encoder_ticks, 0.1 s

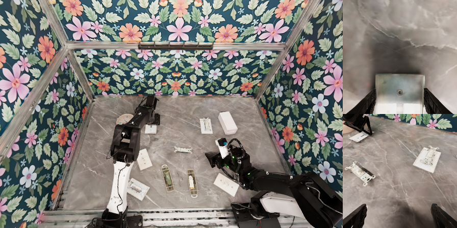R joints 24 70 8 33 -1 1, 281 -174 78, 79 37 -48, 42 -91 -1, 91. L joints -18 140 111 -37 -3 -12, 541 147 17, 41 -5 -91, -10 -100 1, 66. Camera -108 106 923, 61 -8 -79, -11 -99 2
2326,2847,2143,2426,2039,2057,91,1838,3637,3311,1630,2013,1911,66

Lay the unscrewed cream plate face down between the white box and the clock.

2326,2847,2143,2426,2039,2057,92,1839,3637,3312,1625,2011,1912,25
